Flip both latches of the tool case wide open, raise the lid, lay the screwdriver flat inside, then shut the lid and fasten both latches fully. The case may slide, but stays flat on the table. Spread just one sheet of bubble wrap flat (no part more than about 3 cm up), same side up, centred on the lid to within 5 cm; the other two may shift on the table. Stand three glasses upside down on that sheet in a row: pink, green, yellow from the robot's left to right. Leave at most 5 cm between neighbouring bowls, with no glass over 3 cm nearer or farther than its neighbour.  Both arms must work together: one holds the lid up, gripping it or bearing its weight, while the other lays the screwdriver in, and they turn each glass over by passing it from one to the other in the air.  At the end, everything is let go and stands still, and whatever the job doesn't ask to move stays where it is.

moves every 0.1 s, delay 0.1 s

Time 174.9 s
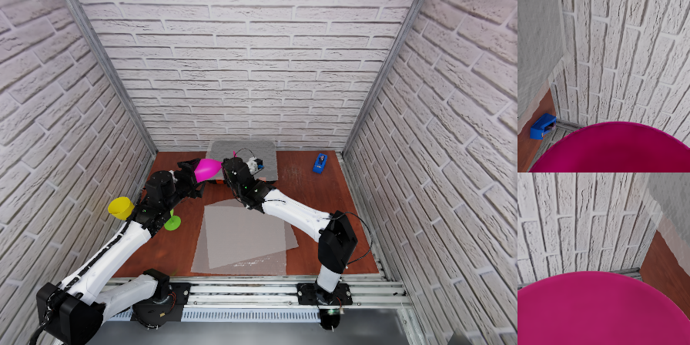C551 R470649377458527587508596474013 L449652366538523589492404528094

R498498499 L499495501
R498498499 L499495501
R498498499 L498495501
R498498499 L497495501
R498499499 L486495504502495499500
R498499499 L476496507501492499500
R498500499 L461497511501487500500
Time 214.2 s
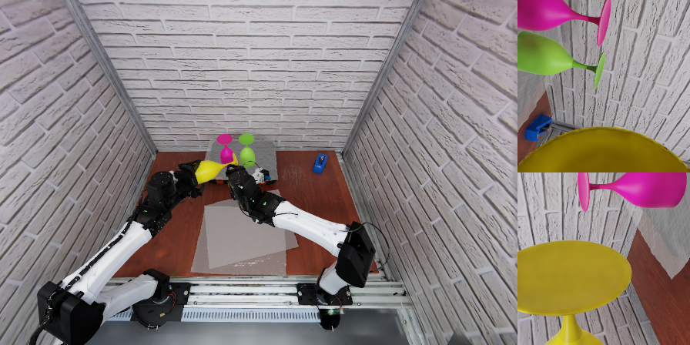C551 R475652366459531586511595471060 L449652367538522590490404527079

R481489531503497505500
R486485525504498505500
R491481520504499505500
R495480511504499504500
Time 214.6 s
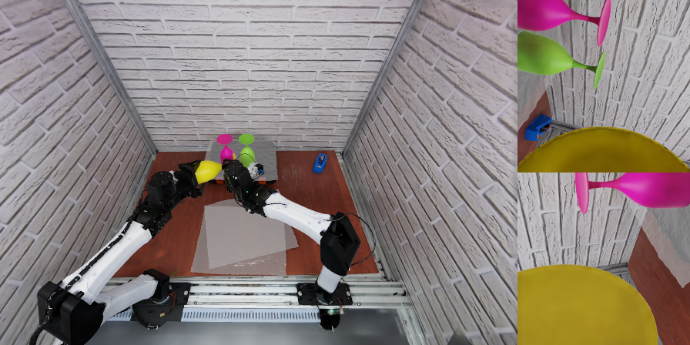C551 R470655375457531585510595471060 L449652367538522590490404527079

R497480507504498504500
R499483505503499503500
R499485505503499503500
R500485505503499503500
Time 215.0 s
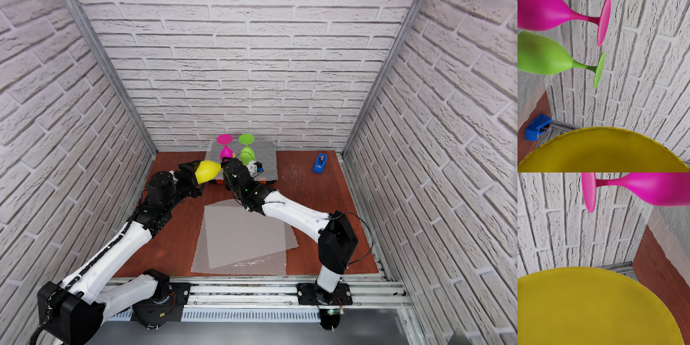C551 R469653376456529585509595471060 L449652367538522590490404527079

R500485505503499503500
R500487505503499502500
R499490503
R499495501
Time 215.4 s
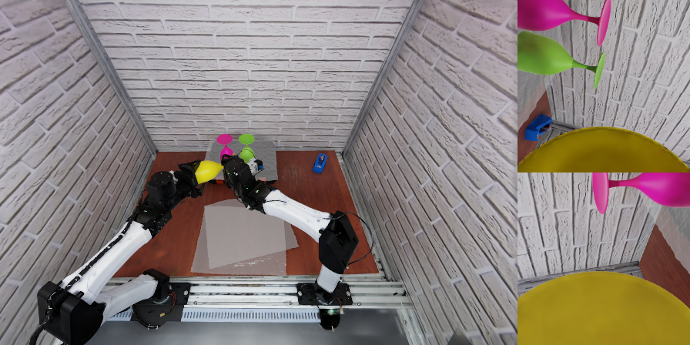C551 R469650377455527585507596473060 L449652367538522590490404527079

hold
hold
hold
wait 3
R500501500499500500460
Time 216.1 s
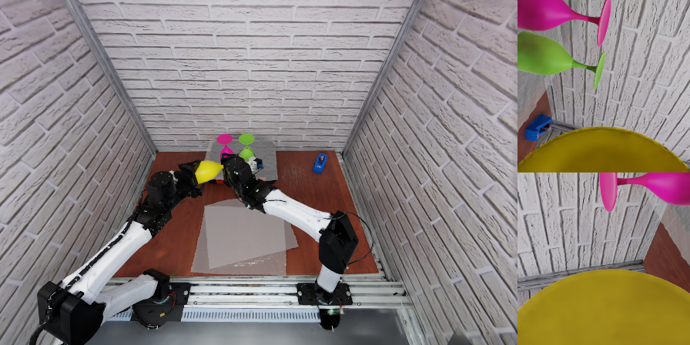C551 R469649377455526585507596474060 L449652367538522590490404527079

R500502500499500500460
R500502500499501500460
R501499500500501501478 L500503500
R501497500501501501488 L500505499
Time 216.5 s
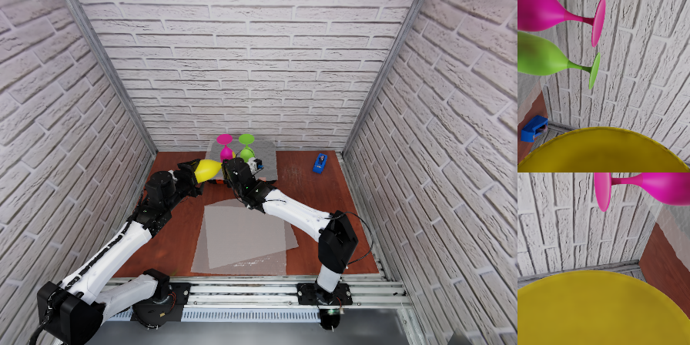C551 R469650377455527585508596473013 L449650367537520591489404526079

R501497500501501501488 L500505500
R501497500501501501488 L500505500
R501497500 L500505500
R501497500 L500505500
R501497501 L500504499
R501497501 L500505500
R502497501 L500504500
R501497501 L500504499
R501497501 L501504499
R501497501 L500504499
R501497501 L500504500
R501497501 L500504500
R501497501 L501504499
R502498501 L501504499
R501498501 L500504500
R501498501 L500504500
R501498501 L500504500
R501498501 L500504500
R501498500 L500504500
R500498500 L500504500
L500504499
L500504499
L500504499
L500504500
L500504500
L500504499
L500504499
L500504500499500501515
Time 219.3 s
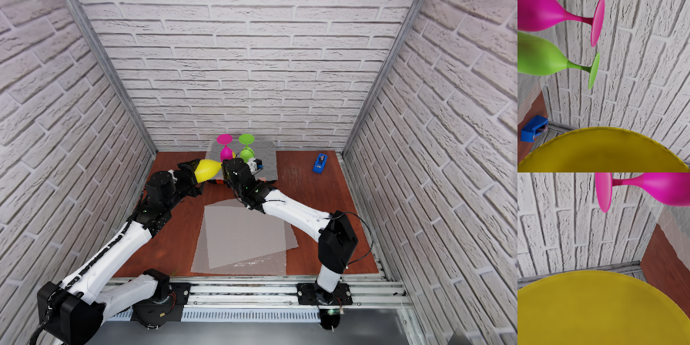C551 R469650377455527585507596474013 L449650367537520591490404526079

L500504500499500501515
L500501500499500500510
L500497501
L500497501
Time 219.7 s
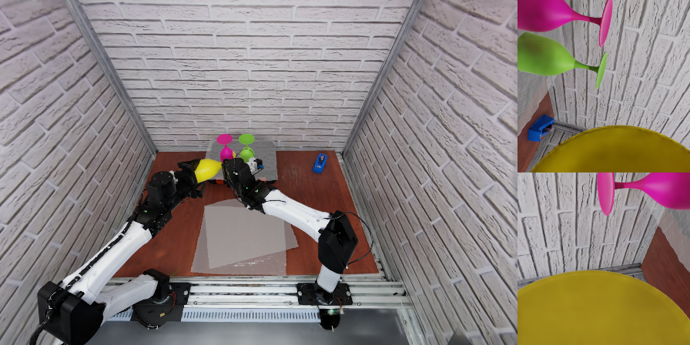C551 R469650377456526586508596475013 L449652367538522590491404527094

L500497501
L499497501
L498497501
L489497504501496499500
L479497507501493499500
L465497511501489500500
L452497514501485501500
R500501501501497497490 L452499511502487508500
R501503503502497493490 L457499507503490515500
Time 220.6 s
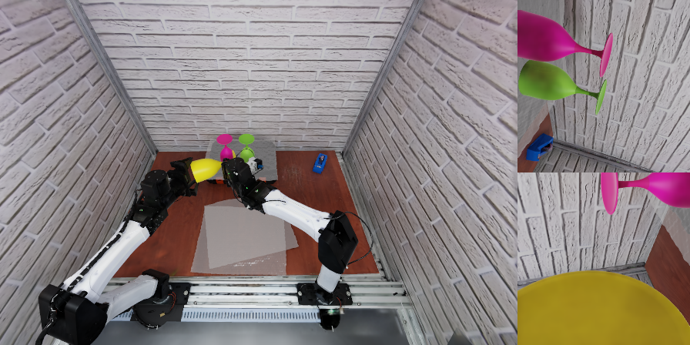C551 R469649377456524586505597475013 L439654370529525592490405529094

R508504512507495483490 L469500499505498529500
R513506519512492473490 L476500493505504540500
R523503527517491462490 L479501488505509549500
R530500530521490456490 L477500485505512554500
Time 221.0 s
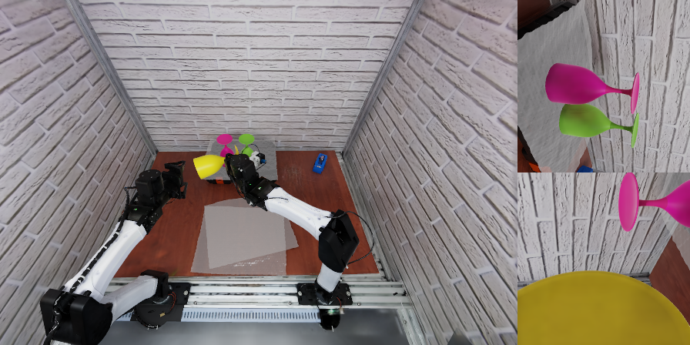C551 R473646383457520588514598484012 L429660369519535592514407533094

R535496528523489451490 L476500483504514556500
R537491525524489449490 L476501482503516557500
R538487520524489448490 L478502481501518557500
R539483517524489448490 L477502481500520556500
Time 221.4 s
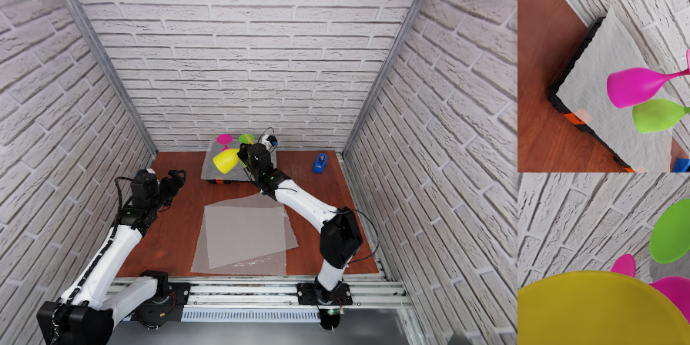C551 R487644395462517591551586505012 L423666363513547587563428529094

R538483517524490449490 L478501481500521553500
R537484519524491449490 L479498481500521550500
R531495526523492452490 L483494484500520543500
R526504532521492454490 L485493486501518538500
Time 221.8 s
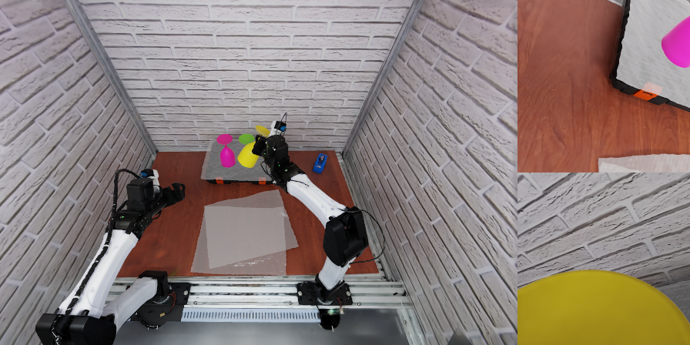C551 R503640404466512593582552523012 L417672356507558581593468515094

R515519537516493461490 L487489491502513529500
R505536541511494467490 L488484495505509522500
R496546536506495474490 L491481501507505514500
R493544531504495480490 L493478505509502508500
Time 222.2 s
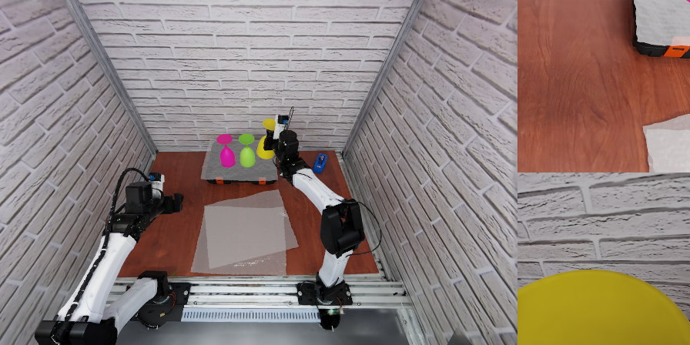C551 R512643417469506595594518530012 L415675351503565576600494501094

R491535524503495486490 L494477507509500504500
R491528521503495490490 L495476507510499503500
R492527519502496492490 L495476507510499502500
R493530519501497492490 L495475508510499502500
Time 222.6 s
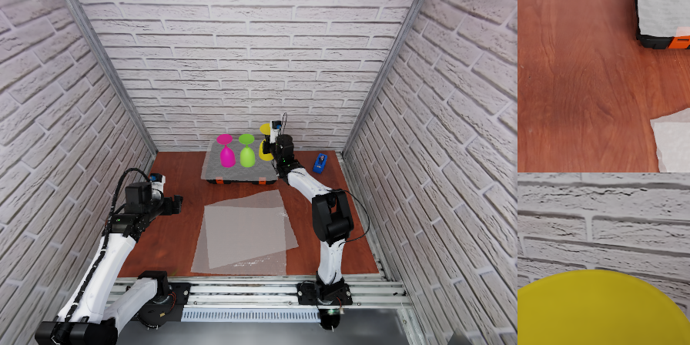C551 R511654424468506594595507532012 L414676350502566575600497499094

R493533517500497493490 L496476508510499501500
R493534515499497493490 L498479508508499501500
R494532510499497494490 L499486506506499500500
R495530506499497495490 L500493504503499500500
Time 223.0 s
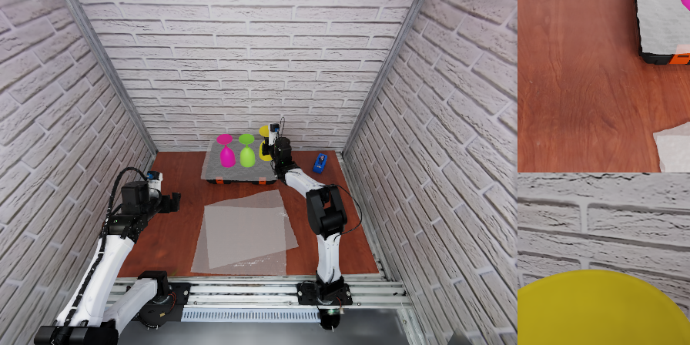C551 R510661429468505595595504532012 L413671352501561579600499500094

R495529503499497495490 L500498502
R495535501498496495490
R495542500495497494490
R495548500493497494490
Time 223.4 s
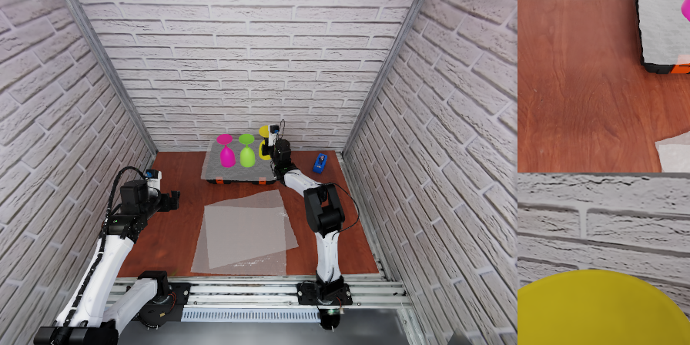C551 R510662430468500595595503532012 L413670353500559581600499500094

R496546500493497494490
R496543499493497494490
R496539499493497494490
R496537499493497494490
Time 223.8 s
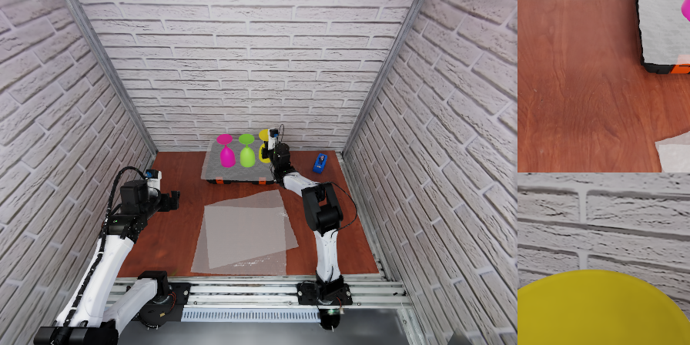C551 R510667430468501595595503532012 L413669353500559581600499500094

R496534499493497494490
R496534499493497494490
R496534499493497494490
R496534499493497494490
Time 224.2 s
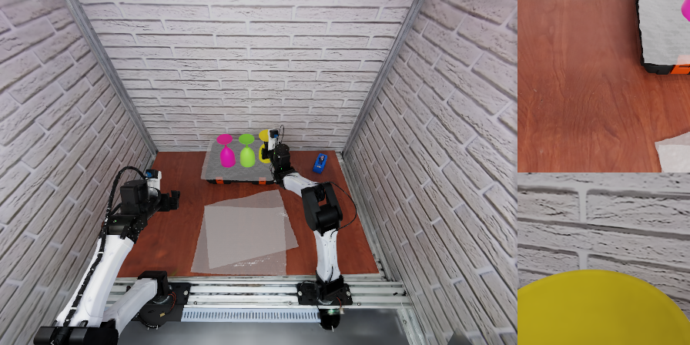C551 R510667430468500595595503532012 L413669353500559581600499501094

R496535499492497494490
R496535499492497494490
R496531499492497494490
R497523499494498495490
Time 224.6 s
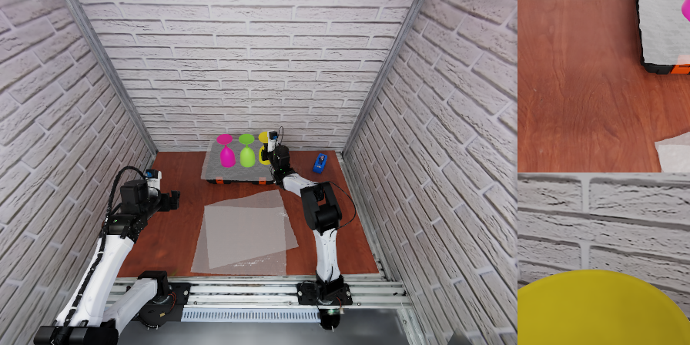C551 R509672430467503594594502533012 L413670353500559581600499501094

R499511499496499497490
R500504500
R500504500
R500504500
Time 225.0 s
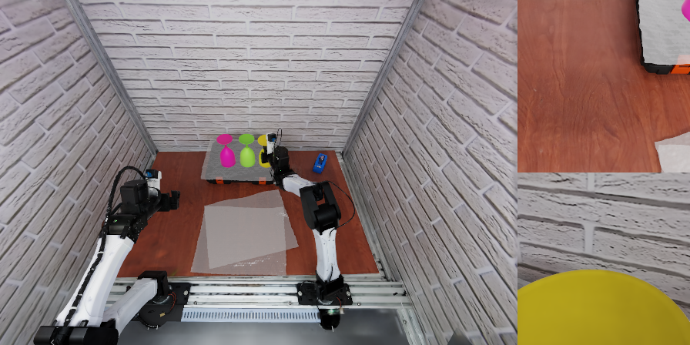C551 R509675430465506594594500535012 L413670353500559581600499501094

R500504500
R500503500
R500503500
R500503500
R500503500
R500503500
R500503500
R501503499
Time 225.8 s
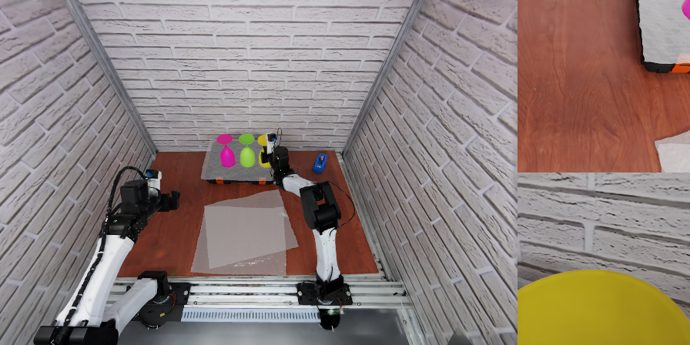C551 R509675430465507594594500535012 L413670353500559581600499501094

R501503499
R501503499
R501503499
R500503499
R500503499
R500502499500500500540
R500503499500500500540
R500500499500500501540
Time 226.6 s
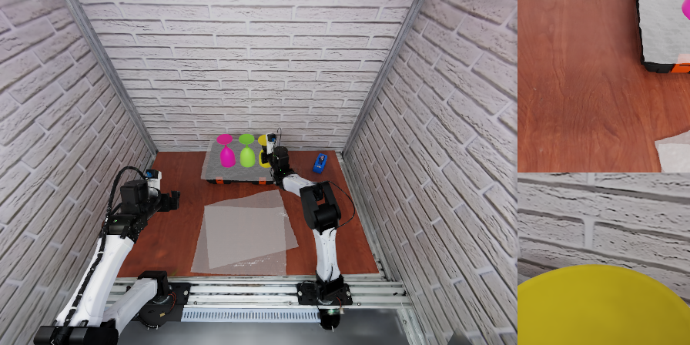C551 R509678430465510593594500535036 L413670353500559581600499501094

R499487501505500502535
R499481502507500503529
R499480502507500503513
R499482502507500503500
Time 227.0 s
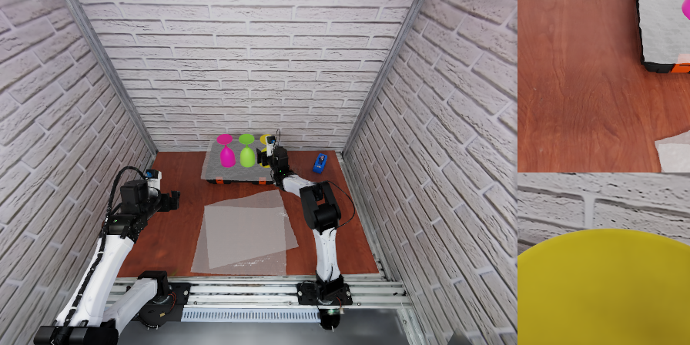C551 R509680429466514593594499535084 L413670353500559581600499501094

R499484502506500503500
R499488502504500502500
R500492501
R500495501
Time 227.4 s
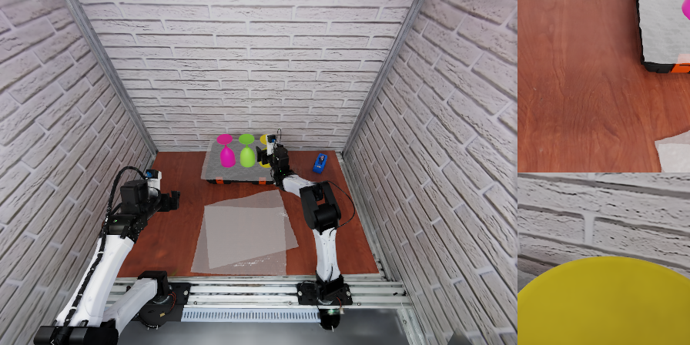C551 R509677430465509593594499535084 L413670353500559581600499501094

R500493499
R500491498502500501500
R504488487
R508485477503500501500
R513486462
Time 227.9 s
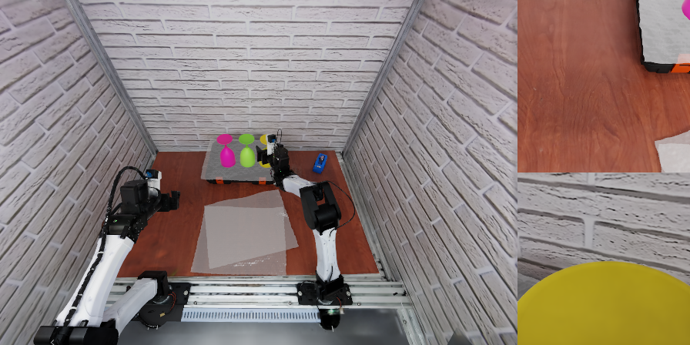C551 R509677429465508593594499535084 L413670353500559581600499501094

R516482454503500501500
R518481451502500501500
R519481452501500500500
R523476453498501499500
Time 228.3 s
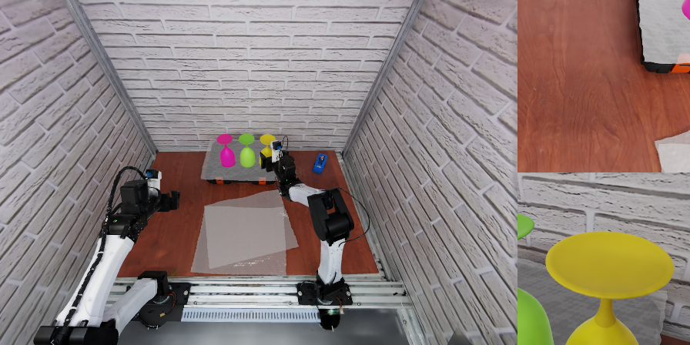C551 R515674415465508594594499535084 L413670353500559581600499501094

R527472453494502498500
R536473446489503496500
R543480440485504495500
R549504433477506493500
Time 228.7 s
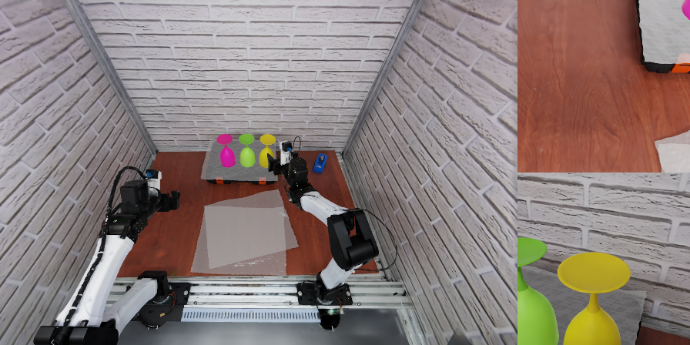C551 R524659400468507594595499532084 L413670353500559581600499501094

R550525429471506492500
R548547429466507491500
R547560429464507492500
R538563436466505493500
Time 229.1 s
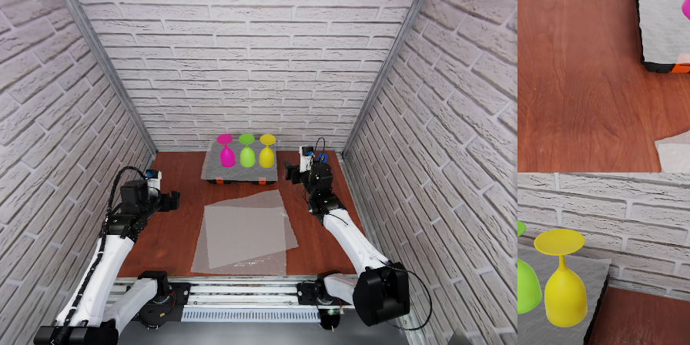C551 R541652379477521595597500524084 L413670353500559581600499501094

R531560441470504494500
R518550456476502496500
R510541468481500497500
R504531480486499498500
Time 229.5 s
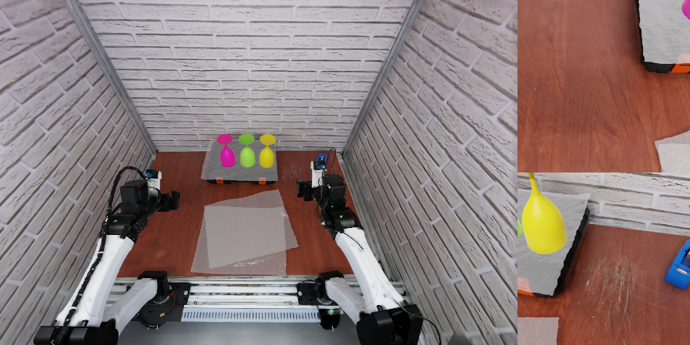C551 R551662365484541590598500518084 L413670353500559581600499501094

R502526487490499498500
R500520490492499498500
R500517491494499498500
R500515492495499499500
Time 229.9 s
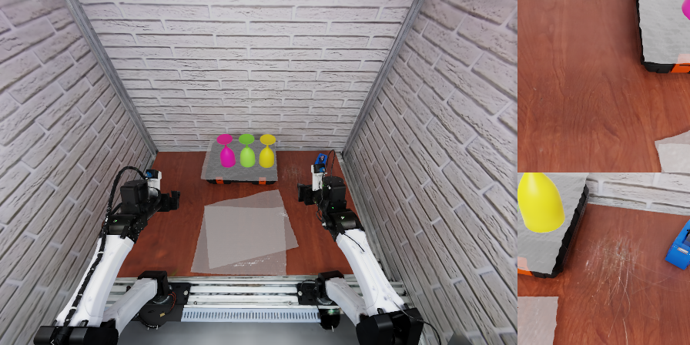C551 R552665362484546587598501517084 L413670353500559581600499501094

R501514493495499499500
R500512494496499499500
R499508496497499499500
R499504498
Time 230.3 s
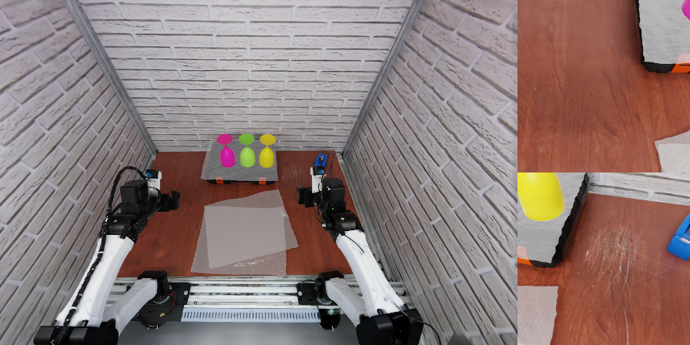C551 R552668361484550585598500518084 L413670353500559581600499501094

hold
hold
hold
hold
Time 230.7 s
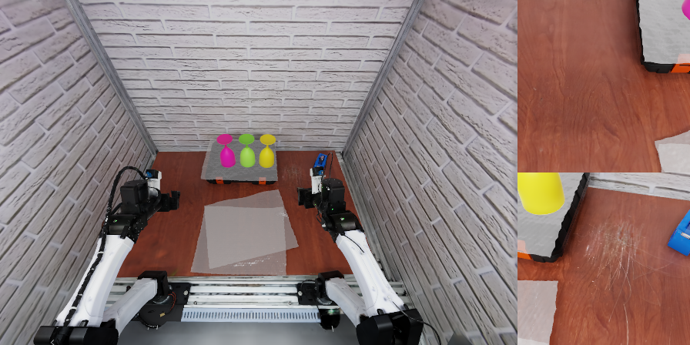C551 R552669360485551585598500518084 L413670353500559581600499501094

hold
hold
hold
hold
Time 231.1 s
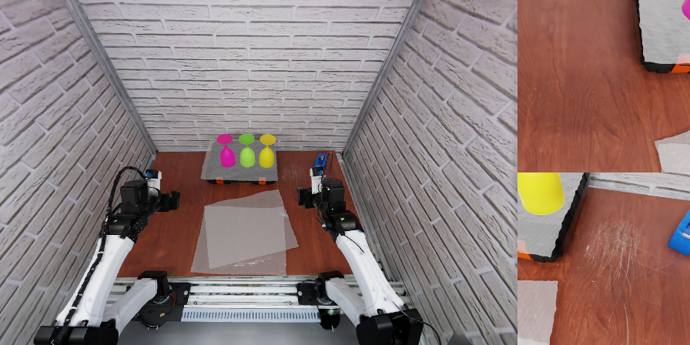C551 R552669360484551585598500518084 L413670353500559581600499501094

hold
hold
hold
hold
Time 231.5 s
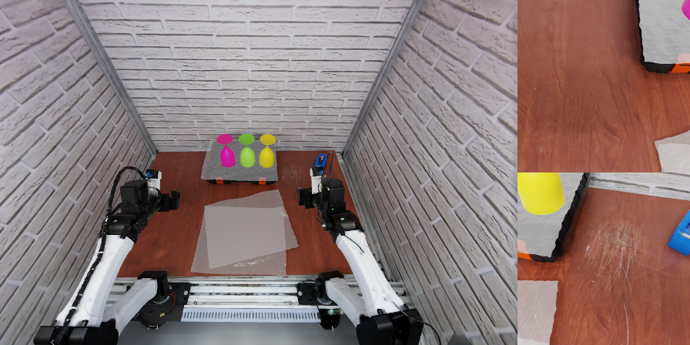C551 R552669360484551585598500518084 L413670353500559581600499501094

hold
hold
hold
hold
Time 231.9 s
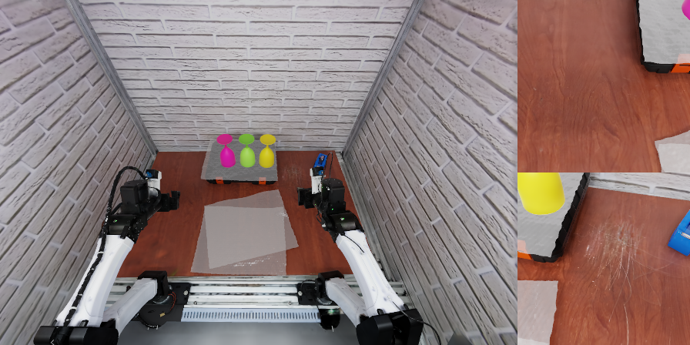C551 R552669360484551585598500518084 L413670353500559581600499501094

done
